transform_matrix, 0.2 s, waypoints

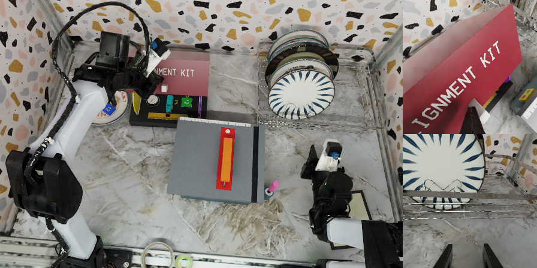R 351 -309 92, 97 -9 -24, -8 -100 5, 34. L 479 173 207, 52 -49 -70, -69 -73 0, 0. Camera -7 22 887, 43 2 -90, 8 -100 1
right matrix: 0.247 -0.078 0.966 0.351 0.028 -0.996 -0.087 -0.309 0.969 0.048 -0.244 0.092; gripper: 0.034
left matrix: 0.504 -0.688 0.521 0.479 -0.480 -0.725 -0.493 0.173 0.717 -0.002 -0.697 0.207; gripper: 0.000

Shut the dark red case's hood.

right matrix: 0.248 -0.078 0.966 0.351 0.029 -0.996 -0.088 -0.309 0.968 0.050 -0.244 0.092; gripper: 0.035
left matrix: 0.470 -0.682 0.561 0.489 -0.463 -0.731 -0.500 0.164 0.751 -0.025 -0.660 0.201
